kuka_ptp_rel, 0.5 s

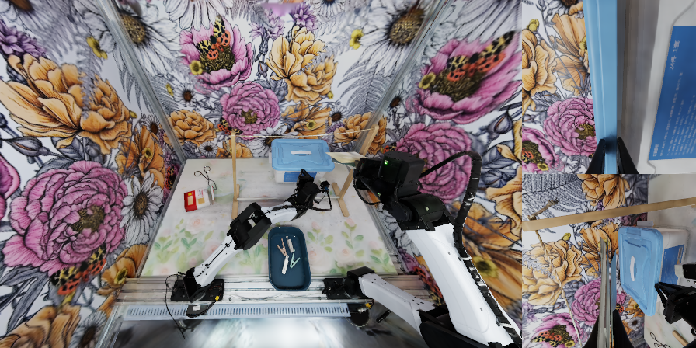R joints 12 61 79 -41 17 100, 321 -284 394, 93 -9 -36, -35 9 -93, 8. L joints -56 145 110 35 -50 91, 473 -163 177, 100 -9 0, 0 1 -100, 12. Camera -67 58 795, 65 -1 -76, -1 -100 0

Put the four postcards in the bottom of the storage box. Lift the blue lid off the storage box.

R: GRIP(0.0)
L: PTP_REL {A1 -0.06, A2 0.49, A3 0.03, A4 1.24, A5 -0.16, A6 0.10}
L: GRIP(29.7)
